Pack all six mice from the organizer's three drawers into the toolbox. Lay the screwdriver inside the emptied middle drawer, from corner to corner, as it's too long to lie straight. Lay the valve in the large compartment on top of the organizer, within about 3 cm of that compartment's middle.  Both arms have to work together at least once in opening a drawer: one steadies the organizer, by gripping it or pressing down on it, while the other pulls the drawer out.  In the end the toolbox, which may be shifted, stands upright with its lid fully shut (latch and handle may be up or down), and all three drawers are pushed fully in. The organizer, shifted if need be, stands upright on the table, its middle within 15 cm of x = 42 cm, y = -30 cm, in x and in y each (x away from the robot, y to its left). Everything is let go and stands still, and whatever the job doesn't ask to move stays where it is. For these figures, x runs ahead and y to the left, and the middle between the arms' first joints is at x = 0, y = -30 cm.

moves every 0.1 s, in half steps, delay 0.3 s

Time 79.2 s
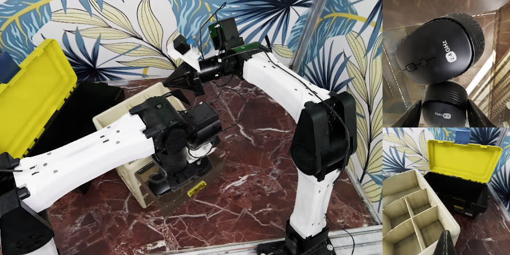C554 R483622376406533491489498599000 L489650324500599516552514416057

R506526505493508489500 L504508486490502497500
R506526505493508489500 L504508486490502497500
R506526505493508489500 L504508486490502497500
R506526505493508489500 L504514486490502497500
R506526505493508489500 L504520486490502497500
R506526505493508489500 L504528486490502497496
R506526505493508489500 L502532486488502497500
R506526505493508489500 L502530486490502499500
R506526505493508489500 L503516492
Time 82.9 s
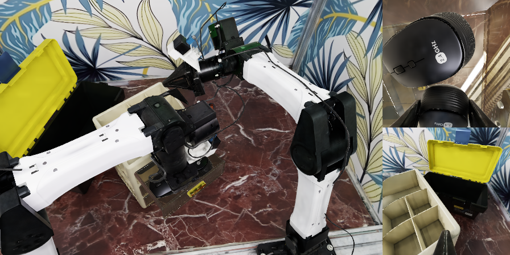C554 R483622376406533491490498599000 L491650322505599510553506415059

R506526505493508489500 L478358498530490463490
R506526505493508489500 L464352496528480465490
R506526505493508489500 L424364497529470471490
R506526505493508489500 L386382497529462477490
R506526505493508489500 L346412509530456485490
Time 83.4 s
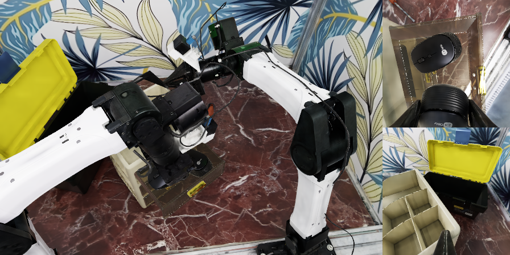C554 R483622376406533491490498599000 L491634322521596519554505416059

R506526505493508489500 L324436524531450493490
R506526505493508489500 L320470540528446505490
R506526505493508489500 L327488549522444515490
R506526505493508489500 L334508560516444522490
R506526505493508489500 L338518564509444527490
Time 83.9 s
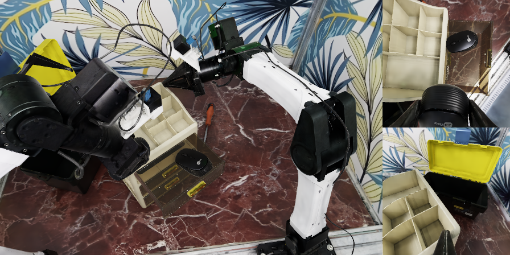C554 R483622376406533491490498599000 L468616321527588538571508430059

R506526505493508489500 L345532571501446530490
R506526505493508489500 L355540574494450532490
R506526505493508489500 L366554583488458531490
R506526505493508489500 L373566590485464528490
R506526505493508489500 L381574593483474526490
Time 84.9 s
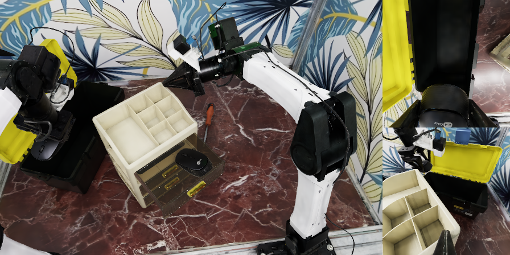C554 R483622376406533491490498599000 L412640347479596520594525479059

R506526505493508489500 L468504531505504513490
R506526505493508489500 L476488519507502513490
R506526505493508489500 L478480514509500511490
R506526505493508489500 L479480512507498511490
R506526505493508489500 L481480510507498511490
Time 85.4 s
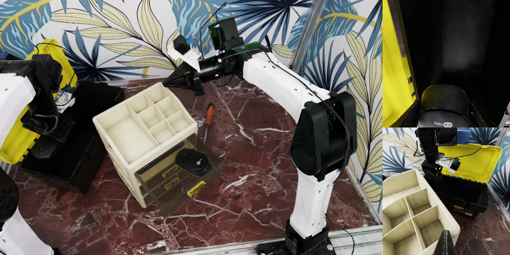C554 R483622376406533491490498599000 L403654355476597507593525475059

R506526505493508489500 L481480510507496511490
R506526505493508489500 L483482508507498509490
R506526505493508489500 L487486507505498507490
R506526505493508489500 L494492503
R506526505493508489500 L498494502
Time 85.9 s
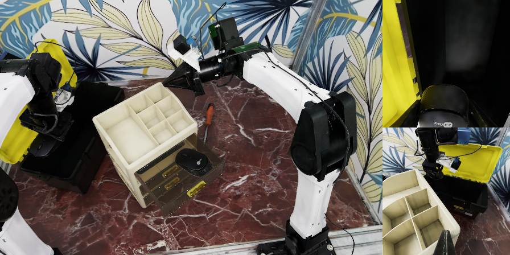C554 R483622376406533491490498599000 L402653356473596509593528475059

R506526505493508489500
R506526505493508489500
R506526505493508489500
R506526505493508489500
R506526505493508489500
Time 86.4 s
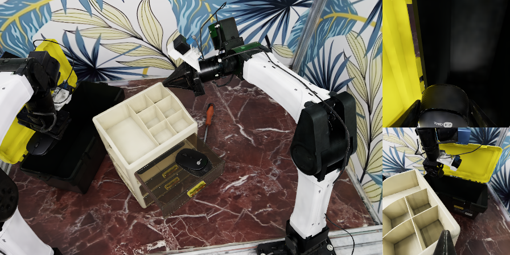C554 R483622376406533491490498599000 L401652356471595509592531475059

R506526505493508489500
R506526505493508489500
R506526505493508489500
R506526505493508489500
R506526505493508489500 L502524500500500498490
R506526505493508489500 L502550500500500496490
R506526505493508489500 L504588500499498494490
R506526505493508489500 L506612503499498490490
R506526505493508489500 L503614508501498490490
R506526505493508489500 L502612514503498490490
R506526505493508489500 L502600516503500492490
R506526505493508489500 L504596515501500492490
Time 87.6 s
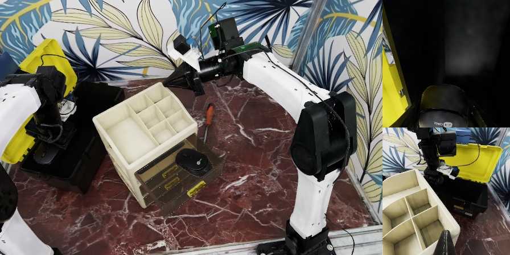C554 R483622376406533491490498599000 L401665355472596507593529475059

R506526505493508489500 L505590509499500494490
R506526505493508489500 L503584506
R506526505493508489500 L504578502496500496490
R506526505493508489500 L502572500496500496490
R506526505493508489500 L502554496496500496490
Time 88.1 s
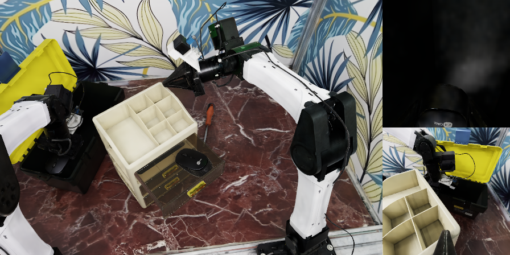C554 R483622376406533491490498599000 L401680356475596509593527477059

R506526505493508489500 L503540494494500495490
R506526505493508489500 L503530492494500495514
R506526505493508489500 L503528490493500495514
R506526505493508489500 L504528486493500495513
R506526505493508489500 L504528484491500495500
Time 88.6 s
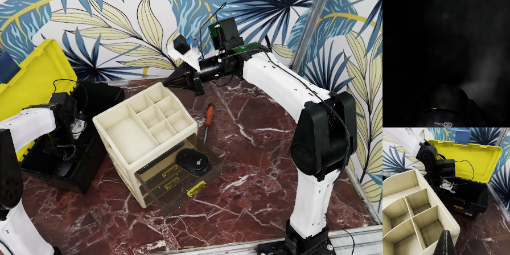C554 R483622376406533491490498599000 L401687358475596511594527477059

R506526505493508489500 L504526484493500495500
R506526505493508489500 L503518488492502497500
R506526505493508489500 L503508492
R506526505493508489500
R506526505493508489500
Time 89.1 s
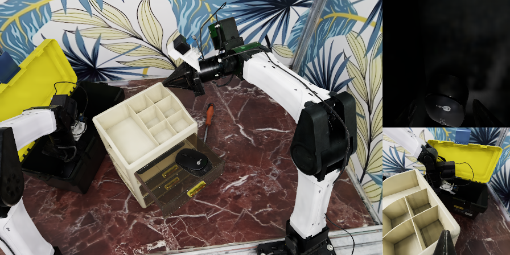C554 R483622376406533491490498599000 L401690357476597509594526477071

R506526505493508489500
R506526505493508489500
R506526505493508489500
R506526505493508489500
R506526505493508489500
R506526505493508489500
R506526505493508489500
R506526505493508489500
R506526505493508489500
R506526505493508489500
R506526505493508489500 L500474502
R506526505493508489500 L500448502502500500500
R506526505493508489500 L500420502504500502500
R506526505493508489500 L500400498
R506526505493508489500 L501374494506500503500
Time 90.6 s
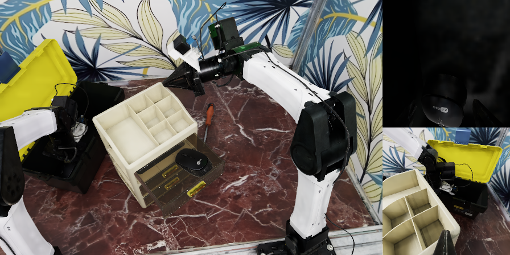C554 R483622376406533491490498599000 L401690357476597507594525476071

R506526505493508489500 L501358490506500505500
R506526505493508489500 L502354484503500506500
R506526505493508489500 L501356476501500508500
R506526505493508489500 L521366460501518506500
R506526505493508489500 L541372444503536506500
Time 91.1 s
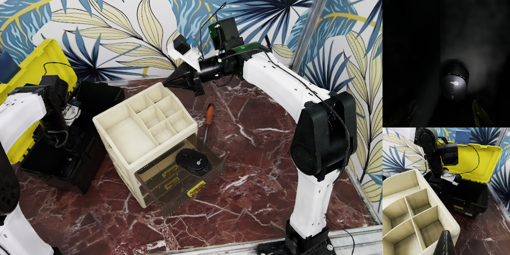C554 R483622376406533491490498599000 L401667361476596513594527477071

R506526505493508489500 L567380427506556505494
R506526505493508489500 L583386425507568505494
R506526505493508489500 L593400428507574505485
R506526505493508489500 L597414431508576503488
R506526505493508489500 L604424431508580503481
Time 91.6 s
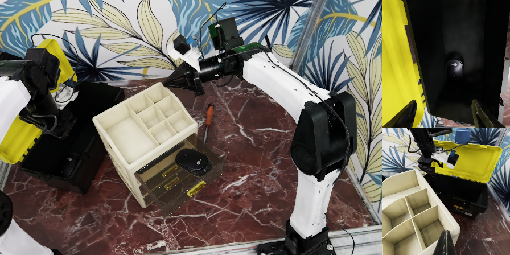C554 R483622376406533491490498599000 L409643354477594524585532459066

R506526505493508489500 L609428430510582503487
R506526505493508489500 L608434434510582503483
R506526505493508489500 L604442437510580503489
R506526505493508489500 L597454447508574503485
R506526505493508489500 L594462452508570503491
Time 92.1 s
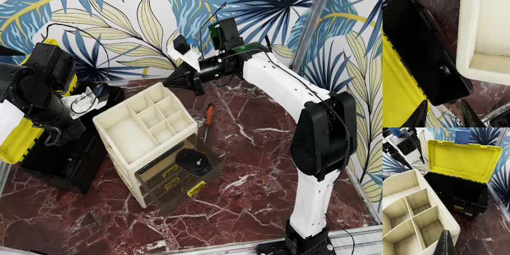C554 R483622376406533491490498599000 L429630343490592537556536426040

R506526505493508489500 L595466461508566503486
R506526505493508489500 L596470467506562501491
R506526505493508489500 L603478476504560502488
R506526505493508489500 L609490482502558504493
R506526505493508489500 L622500486501560506490
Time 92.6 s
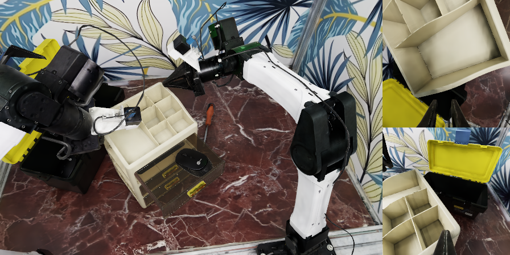C554 R483622376406533491490498599000 L450622335507590542514541410017

R506526505493508489500 L630504489501560506494
R506526505493508489500 L640510494501560508500
R506526505493508489500 L645518500501560508500
R506526505493508489500 L638538506501556512500
R506526505493508489500 L630552509500552514500
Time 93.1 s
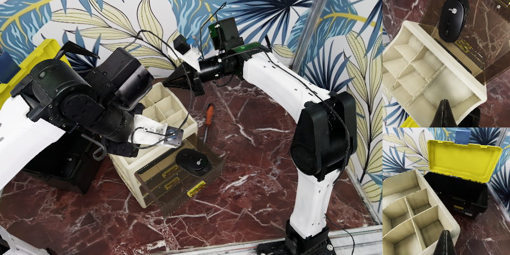C554 R483622376406533491490498599000 L474621332519591537476541412000

R506526505493508489500 L597560511501538510500
R506526505493508489500 L571562514502528504500
R506526505493508489500 L537536510502516498500
R506526505493508489500 L523514507502510496500
R506526505493508489500 L518502504503506494500
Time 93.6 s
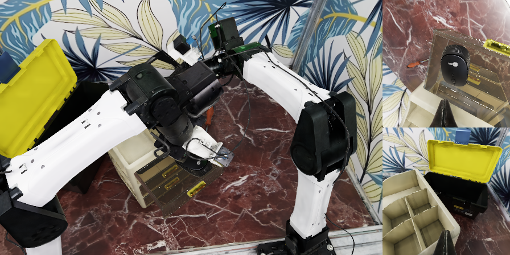C554 R483622376406533491490498599000 L499632335519594529445535424000

R506526505493508489500 L514502500
R506526505493508489500 L512502499
R506526505493508489500 L510504497
R506526505493508489500 L508504497
R506526505493508489500 L506504497
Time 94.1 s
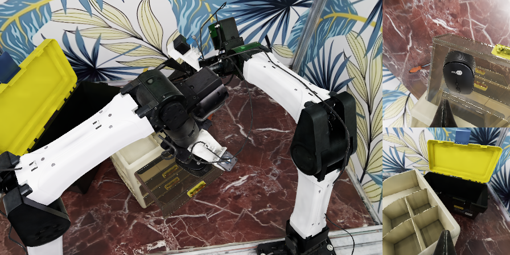C554 R483622376406533491490498599000 L502635336521593530442536427000

R506526505493508489500 L504500496
R506526505493508489500
R506526505493508489500
R506526505493508489500
R506526505493508489500
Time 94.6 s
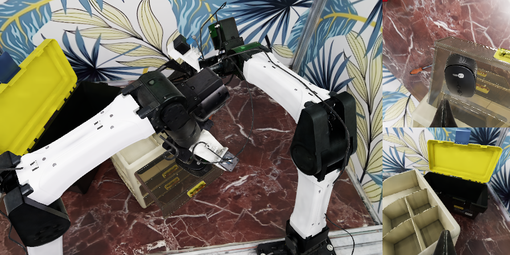C554 R483622376406533491490498599000 L503635336522593529442537427000

R506526505493508489500 L503522506
R506526505493508489500 L511544513
R506526505493508489500 L512554517
R506526505493508489500 L516540522
R506526505493508489500 L516528522505498493500
R506526505493508489500 L512524517505498493500
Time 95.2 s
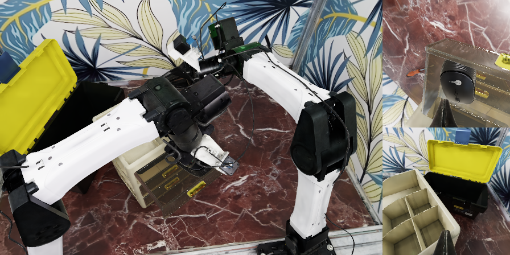C554 R483622376406533491490498599000 L503641336520594527440534427000

R506526505493508489500 L507524513503498494500
R506526505493508489500 L501522510
R506526505493508489500 L499522508
R506526505493508489500 L494520503
R506526505493508489500 L479520492495498506500
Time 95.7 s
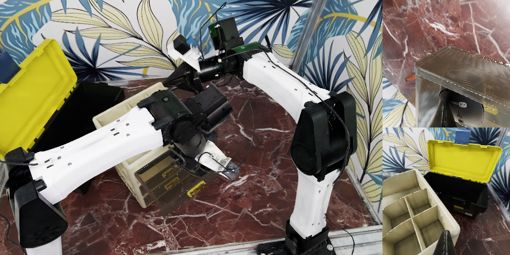C554 R483622376406533491490498599000 L507647338524592530441538428000

R506526505493508489500 L470520482495498507500
R506526505493508489500 L461518473495498507500
R506526505495508489500 L453518468493498509500
R506526505493508489500 L446518466492498513500
R506526505493508489500 L446518464490498513500
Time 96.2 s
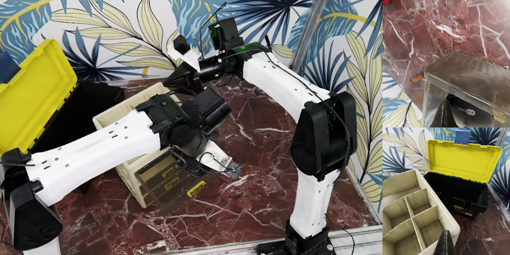C554 R483622376406533491490498599000 L508647339527591532443542429000

R506526505493508489500 L446518462490498513500
R506526505493508489500 L446518460490498513500
R506526505493508489500 L455518467490498513500
R506526505493508489500 L463518474490496513500
R506526505493508489500 L470506480490496513500
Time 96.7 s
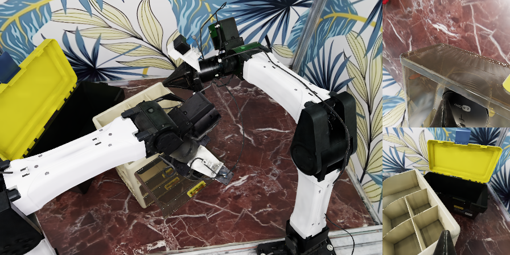C554 R483622376406533491490498599000 L503647335528590533443543430000

R506526505493508489500 L470492480490496513500
R506526505493508489500 L468472478490496513500
R506526505493508489500 L472454481493496511500
R506526505493508489500 L478440483495496506500
R506526505493508489500 L480436486497496506500
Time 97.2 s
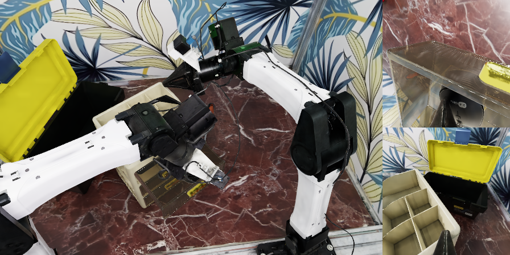C554 R483622376406533491490498599000 L500646333526591531442541429000

R506526505493508489500 L482448482491494505540
R506526505493508489500 L486458478485492504540
R506526505493508489500 L486480480481490512540
R506526505493508489500 L488496483476492519539
R506526505493508489500 L486506484480494518532
